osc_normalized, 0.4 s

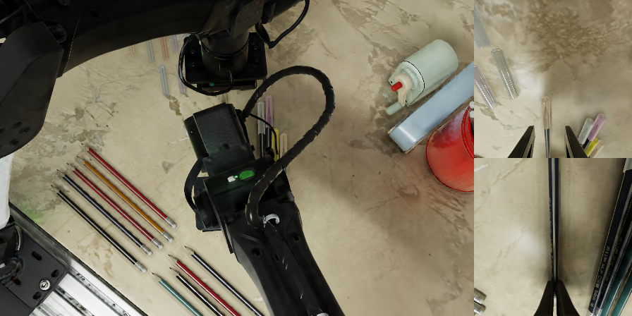R 237 84 17, 6 11 -99, 67 -74 -4, 5. L 359 190 40, -7 -5 -100, 67 -74 -1, 29. Camera 150 14 756, 19 14 -97, 61 -79 0

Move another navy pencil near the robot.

[-0.019, -0.021, 0.337, 0.002, 0.002, 0.000, 1.00, 0.000, 0.000, 0.000, 0.000, 0.000, 0.000, 0.34]
